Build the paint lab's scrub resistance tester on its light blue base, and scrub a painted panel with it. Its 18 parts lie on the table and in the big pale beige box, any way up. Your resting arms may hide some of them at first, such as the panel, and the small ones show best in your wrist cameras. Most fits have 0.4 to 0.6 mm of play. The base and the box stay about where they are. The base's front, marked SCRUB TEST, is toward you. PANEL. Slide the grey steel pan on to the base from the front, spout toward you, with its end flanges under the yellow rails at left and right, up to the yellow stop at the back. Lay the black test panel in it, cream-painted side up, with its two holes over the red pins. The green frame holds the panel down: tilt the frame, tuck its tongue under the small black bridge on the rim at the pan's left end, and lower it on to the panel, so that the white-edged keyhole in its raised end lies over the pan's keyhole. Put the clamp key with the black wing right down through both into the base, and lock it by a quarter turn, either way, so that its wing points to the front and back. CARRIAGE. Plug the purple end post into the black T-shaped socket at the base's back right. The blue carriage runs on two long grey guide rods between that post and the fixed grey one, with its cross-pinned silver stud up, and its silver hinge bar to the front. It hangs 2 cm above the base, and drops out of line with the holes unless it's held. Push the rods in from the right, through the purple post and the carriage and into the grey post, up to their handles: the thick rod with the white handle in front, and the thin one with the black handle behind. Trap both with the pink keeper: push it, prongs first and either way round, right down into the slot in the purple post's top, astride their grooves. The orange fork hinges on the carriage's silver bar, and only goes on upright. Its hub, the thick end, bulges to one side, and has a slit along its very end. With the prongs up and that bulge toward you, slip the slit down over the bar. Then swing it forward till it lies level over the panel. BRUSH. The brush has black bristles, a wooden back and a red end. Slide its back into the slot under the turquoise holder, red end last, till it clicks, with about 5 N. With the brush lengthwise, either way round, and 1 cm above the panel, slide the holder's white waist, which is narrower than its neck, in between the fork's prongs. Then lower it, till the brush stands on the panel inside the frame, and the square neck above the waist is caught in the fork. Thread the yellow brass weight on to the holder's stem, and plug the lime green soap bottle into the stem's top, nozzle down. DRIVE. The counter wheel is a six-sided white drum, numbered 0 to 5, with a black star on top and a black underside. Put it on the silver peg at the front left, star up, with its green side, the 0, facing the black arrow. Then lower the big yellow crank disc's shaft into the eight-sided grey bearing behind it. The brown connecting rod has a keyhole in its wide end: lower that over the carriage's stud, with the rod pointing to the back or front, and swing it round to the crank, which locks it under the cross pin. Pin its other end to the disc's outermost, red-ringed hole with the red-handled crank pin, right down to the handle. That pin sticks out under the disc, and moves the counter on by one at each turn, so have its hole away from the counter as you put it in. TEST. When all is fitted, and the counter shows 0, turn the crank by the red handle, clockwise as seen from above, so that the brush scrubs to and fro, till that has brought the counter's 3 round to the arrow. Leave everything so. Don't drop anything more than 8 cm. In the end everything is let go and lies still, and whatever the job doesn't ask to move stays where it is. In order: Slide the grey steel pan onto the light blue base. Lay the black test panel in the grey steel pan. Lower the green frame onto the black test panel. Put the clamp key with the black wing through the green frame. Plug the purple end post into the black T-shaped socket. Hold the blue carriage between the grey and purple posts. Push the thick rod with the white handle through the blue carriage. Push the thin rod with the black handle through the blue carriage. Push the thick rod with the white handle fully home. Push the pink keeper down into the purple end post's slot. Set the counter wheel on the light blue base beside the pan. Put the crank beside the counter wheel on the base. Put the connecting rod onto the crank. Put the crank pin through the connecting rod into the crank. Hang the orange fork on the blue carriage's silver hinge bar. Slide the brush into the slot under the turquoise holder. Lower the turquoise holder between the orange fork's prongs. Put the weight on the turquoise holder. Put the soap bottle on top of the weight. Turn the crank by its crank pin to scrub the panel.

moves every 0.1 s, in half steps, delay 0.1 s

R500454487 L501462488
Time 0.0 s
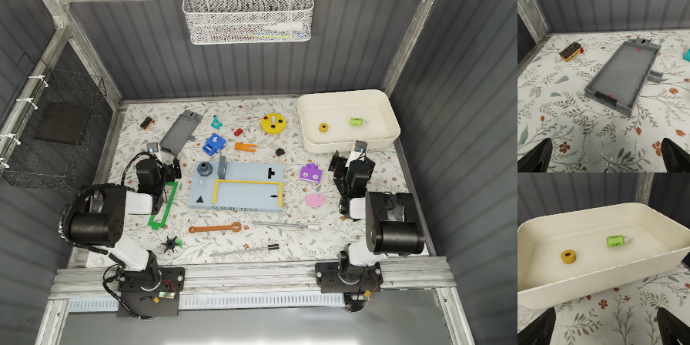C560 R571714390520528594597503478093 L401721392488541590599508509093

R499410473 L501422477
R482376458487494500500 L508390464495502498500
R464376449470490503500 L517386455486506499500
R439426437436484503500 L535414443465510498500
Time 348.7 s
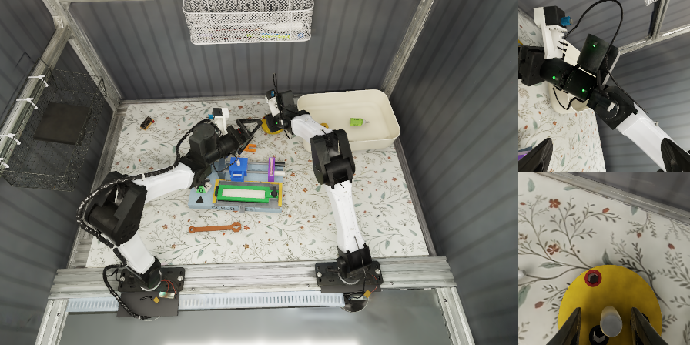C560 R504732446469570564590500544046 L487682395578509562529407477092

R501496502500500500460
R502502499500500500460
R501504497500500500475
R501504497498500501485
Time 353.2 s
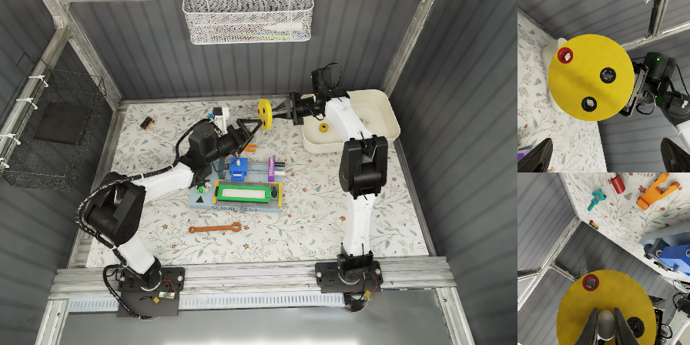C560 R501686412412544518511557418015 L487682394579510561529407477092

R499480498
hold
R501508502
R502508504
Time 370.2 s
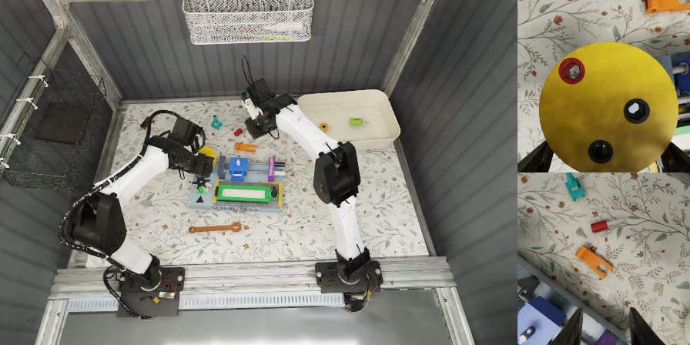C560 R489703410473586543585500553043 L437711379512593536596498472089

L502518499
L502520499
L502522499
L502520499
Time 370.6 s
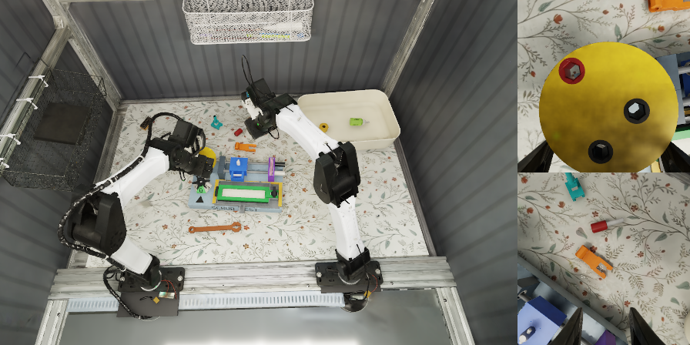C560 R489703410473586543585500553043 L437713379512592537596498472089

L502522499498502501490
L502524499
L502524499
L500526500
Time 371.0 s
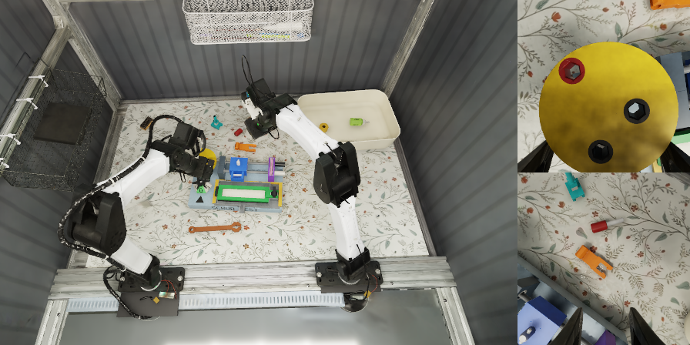C560 R489703410473586543585500553043 L437714379512592537596498472089

L500528500
L500528500
L502528499
L502532499497500504490
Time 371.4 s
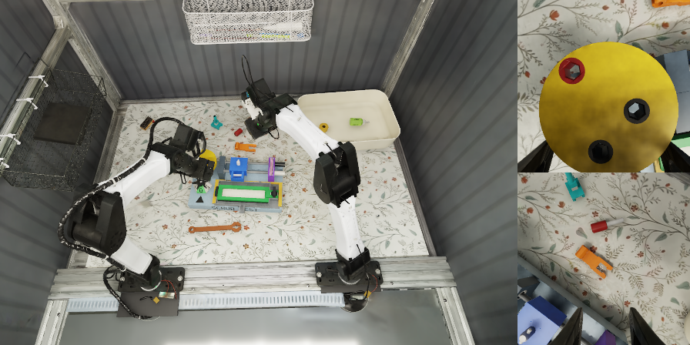C560 R489703410473586543585500553043 L437716379512592538596499472089

L502532499
L500500500500500500490
hold
hold
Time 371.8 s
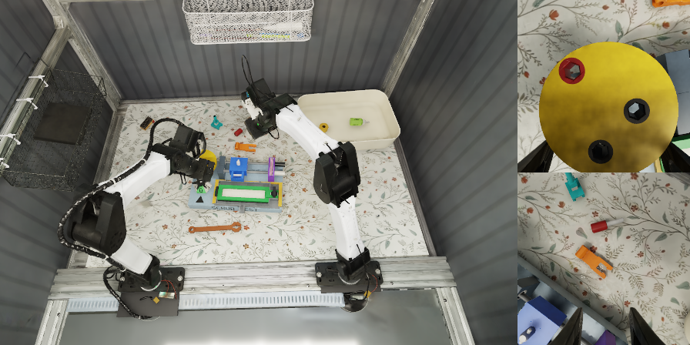C560 R489703410473586543585500553043 L437717379513592538596499472089

hold
L502506499501500506490
L502510499500500513490
L500512500504498507490
L499514498504498500490
L497516499501498493490
L497516499497500490490
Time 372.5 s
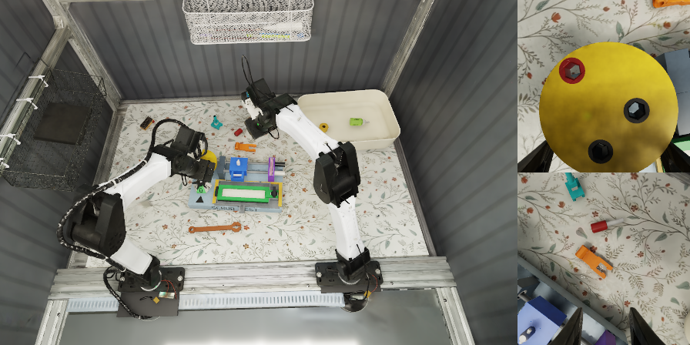C560 R489703410473586543585500553043 L437717379511591540596501472089

L500514500491500491490
L500514500485500492490
L503514501484500500490
L504514503482500505490
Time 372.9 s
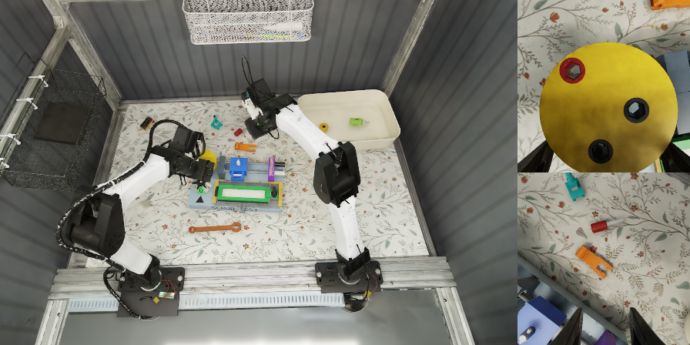C560 R489703410473586543585500553043 L437717379513591539596498472089

L503516501487500509490
L504516500492500511490
L502518499499500512490
L502520499504498512490
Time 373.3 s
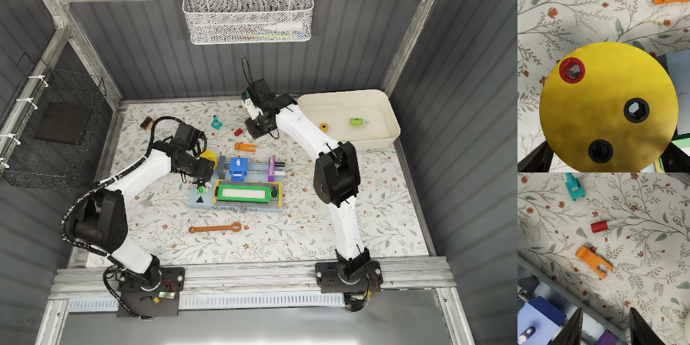C560 R489703410473586543585500553043 L437716379511593536596499472089

L499522498506498503490
L499524498508498498490
L499524498505500493490
L497522499500500491490
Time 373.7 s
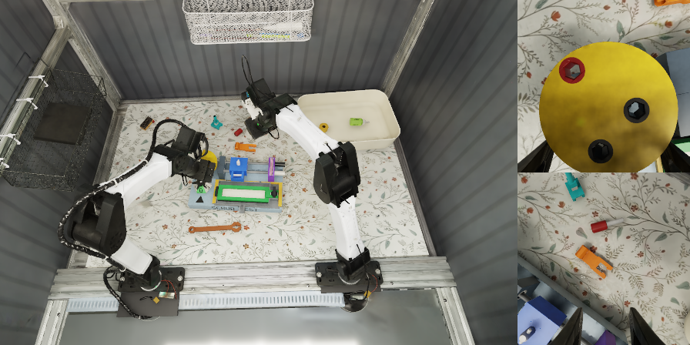C560 R489703410473586543585500553043 L437717379510591540596502472089

L498522501493500490490
L500520500486502491490
L501520502486502499490
L503520501486500503490
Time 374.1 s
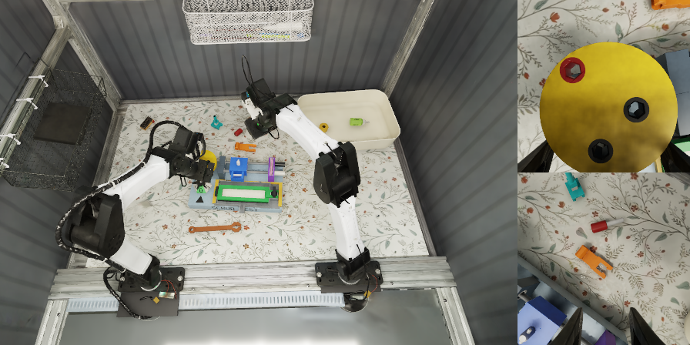C560 R489703410473586543585500553043 L437717379513590540596498472089

L503522501489500506490
L502524499494500506490
L502522499496500505490
L500522500496498505490
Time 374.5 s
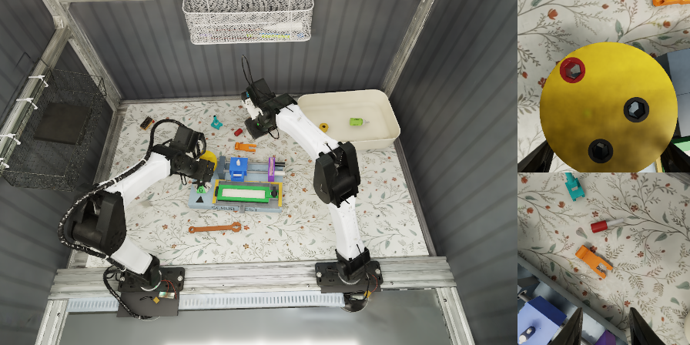C560 R489703410473586543585500553043 L437717379513591538596499472089

L500522500495498503490
L500522500495498503490
L500520500
L500520500
L500520500
L500516500
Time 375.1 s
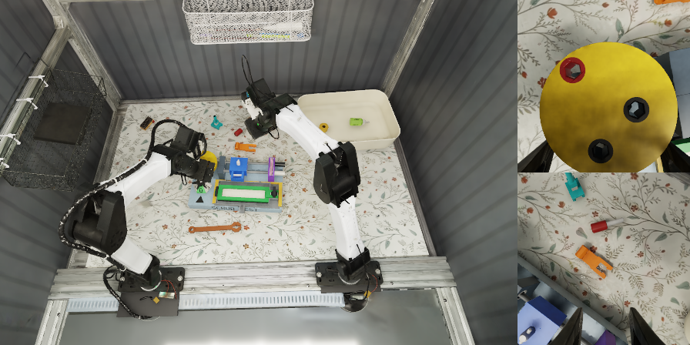C560 R489703410473586543585500553043 L437718379512592538596499472089

L500512500
L500510500
L500510500
L500506500
L500502500500500500490
L500500500500500500514
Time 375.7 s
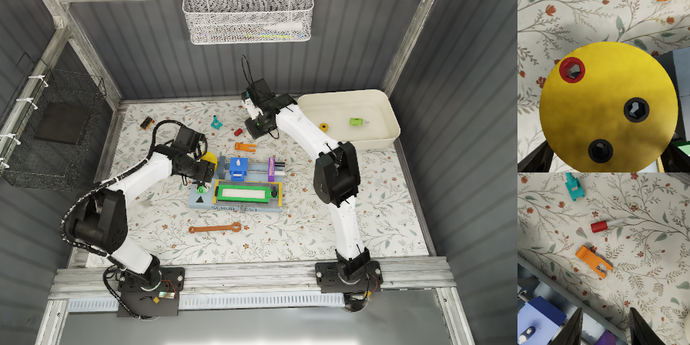C560 R489703410473586543585500553043 L437719379512592537596499472089

hold
hold
hold
hold
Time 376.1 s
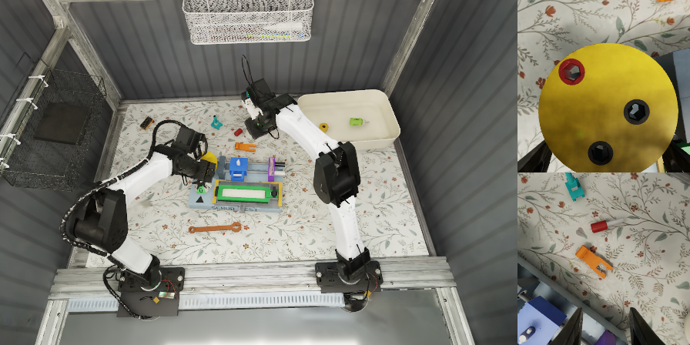C560 R489703410473586543585500553043 L437719379512592538596499472092

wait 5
L499488494
L498476488
L498446467497510504500
L499414451497518504500
L510412438498538505494
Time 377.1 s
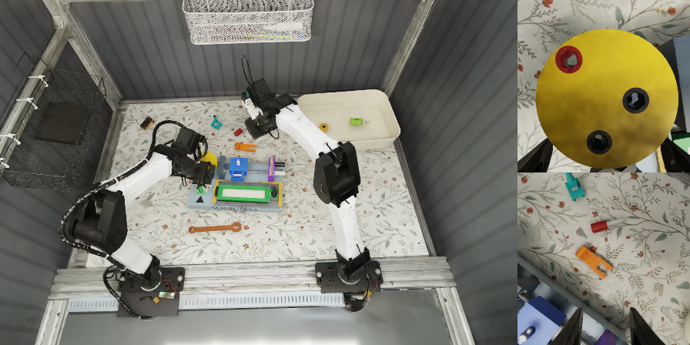C560 R489703410473586543585500553043 L437717376511593535595500470092

L520434426496556509494
L523470420490566512485
L526490421486570512488
L526496425490568510486
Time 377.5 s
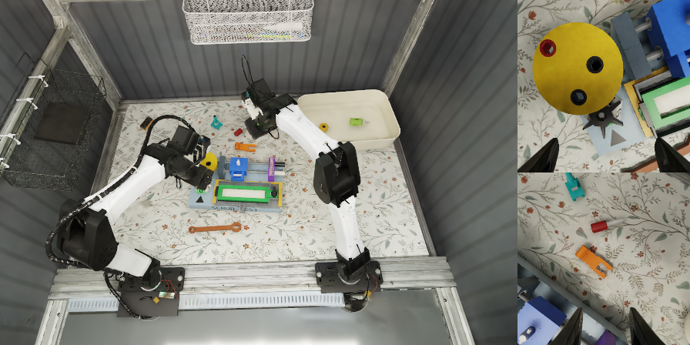C560 R489703410473586543585500553043 L440708367515594531586503448078

L526496425492566506492
L527500427496566505486
L525508428496564505489
L529514430497568504485
